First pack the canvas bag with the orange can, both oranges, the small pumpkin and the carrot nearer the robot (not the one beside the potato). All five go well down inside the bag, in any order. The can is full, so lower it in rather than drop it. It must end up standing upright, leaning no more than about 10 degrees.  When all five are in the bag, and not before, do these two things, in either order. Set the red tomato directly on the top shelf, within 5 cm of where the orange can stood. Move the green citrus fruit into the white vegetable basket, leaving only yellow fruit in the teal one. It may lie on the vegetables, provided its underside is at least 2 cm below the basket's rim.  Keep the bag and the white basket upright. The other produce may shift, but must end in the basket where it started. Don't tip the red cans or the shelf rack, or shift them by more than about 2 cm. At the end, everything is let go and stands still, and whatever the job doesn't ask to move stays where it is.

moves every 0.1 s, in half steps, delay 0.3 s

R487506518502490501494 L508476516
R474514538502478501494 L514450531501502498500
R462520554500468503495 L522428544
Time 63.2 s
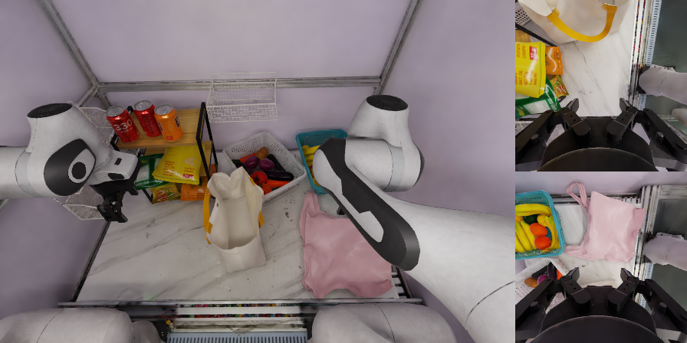C551 R553649339498600501498501400085e553566220 L401650337500600496501496400085e401563221

R467520543498474503500 L523444532
R465522549496472505500 L527442533494502495500
R463522555496470505500 L532442537492502494500
R456524562498466506500 L535432544492502494500
R465520549498474506500 L529448534492502494500
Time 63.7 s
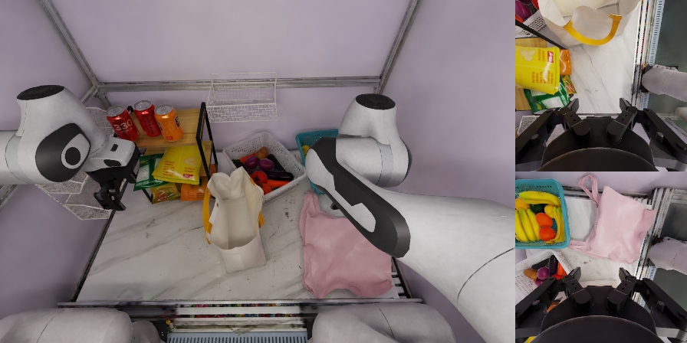C551 R549651345498600503509503401079e555564225 L402641342500600501500501400085e401562223

R464522551498472506500 L531444536492502494500
R463522552498470506500 L531442539492502494500
R457522560500466507500 L535430544492502494500
R465518546498474506500 L527446533492502497500
R464520551498472506500 L529444537492502497500
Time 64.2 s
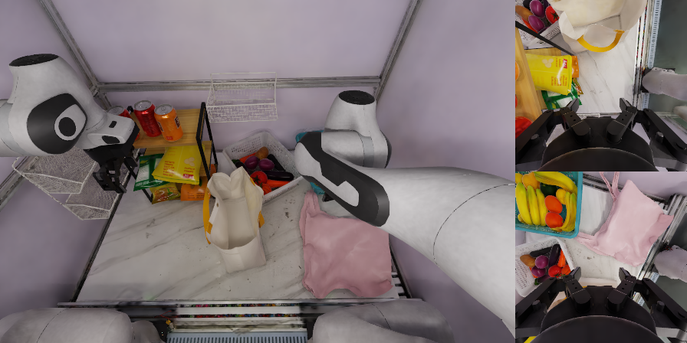C551 R543654353497600503527504404079e555561236 L405630349502600501498501400085e400560229

R462522554498470506500 L530442540492502494500
R457524563498464506500 L535432547492502494500
R465520549498474506500 L528448536492502494500
R464524551498472506500 L530448543494502495500
R462528554498470506500 L531448551492502494500
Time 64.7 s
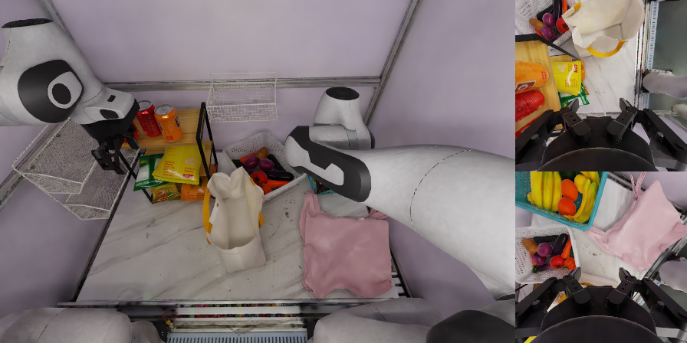C551 R536657362495600503544505410079e555558246 L409618356504600501496501400085e400558236

R458530559498466506500 L535440559492502494500
R467524547498474506500 L529456547491502496500
R464530548498472506500 L531460559492502497500
R463532549498470506500 L532464567492502494500
R457536553498466506500 L537462578492502494500
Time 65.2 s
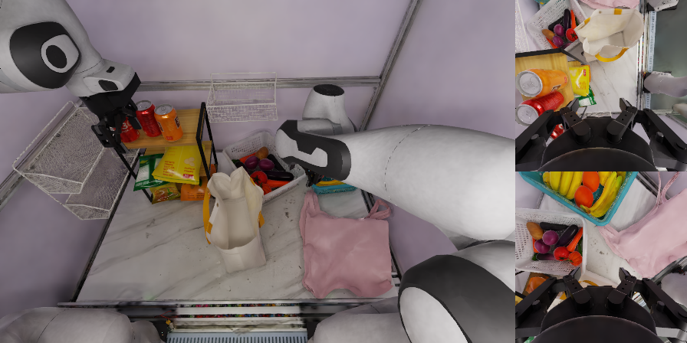C551 R530660370493600503559506420079e553558257 L412607365506600502494502400085e401556245

R466530542499474504500 L530472560492500494500
R464536541499472504500 L531480569494500495500
R461540541499470504500 L532486577494500495500
R456544545500466507500 L534484588494500495500
R465536536498474506500 L529490567492500494500
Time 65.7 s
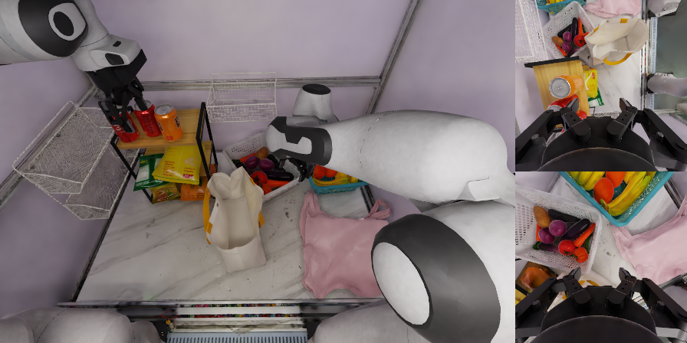C551 R524665378491600501572508431079e551559268 L416601376508600502492502400085e401555257

R463542535499474504500 L529496574492500494500
R461546535499470504500 L530500580492500494500
R454552538501466506500 L531500591494502495500
R463542529499474504500 L527502570492500497500
R459552531499470504500 L522502547492500497500
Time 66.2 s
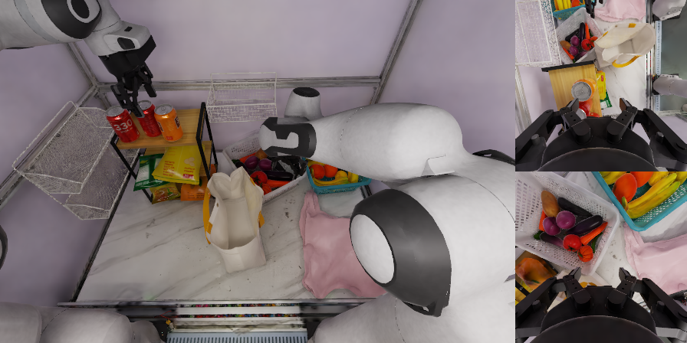C551 R518671383489599500583509445079e548560277 L420599389510599502491503400085e402556271

R456556532499468504500 L516500522492500497500
R454558531500466507500 L512496507494498498500
R464546525498474506500 L510494500
R468542523499478504500 L510496497
R472536521499480504500 L508500499
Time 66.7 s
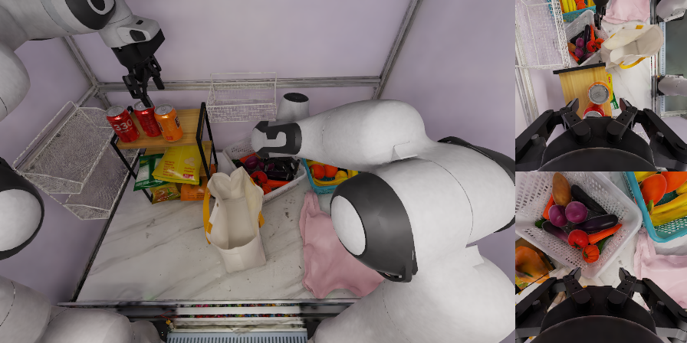C551 R512679388488599498592510461079e545563285 L422600399511599501490502401085e403559283

R471532518501482506500 L507504500
R472530517501484506500 L503506502
R476528515499486504500 L502504501
R478526513499488504500
R480524513499488504500
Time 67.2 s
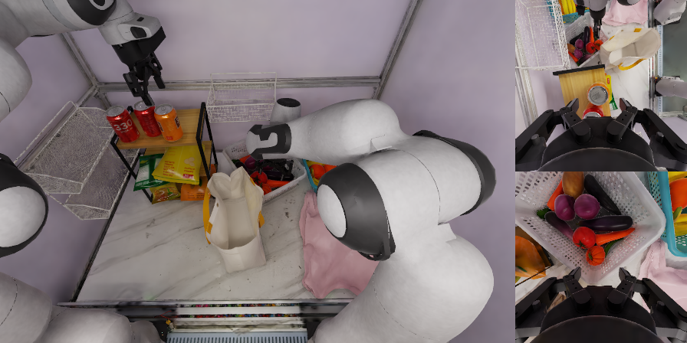C551 R507685391487599497596512473079e542566292 L423599399512599499491500400085e403560284

R480524513499488504500
R482522511499488504500
R486518509499492504500
R487514508499494504500
R491510506
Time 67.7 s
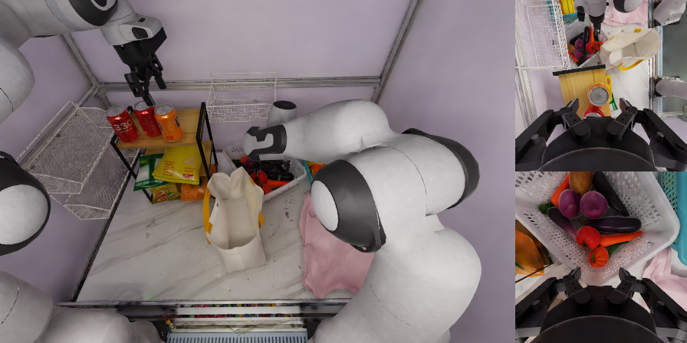C551 R505689392487599496597512480079e541568295 L423599399512599499491500400085e403560285

R491508506
R492508504
R492508504
R495508504
R498506503
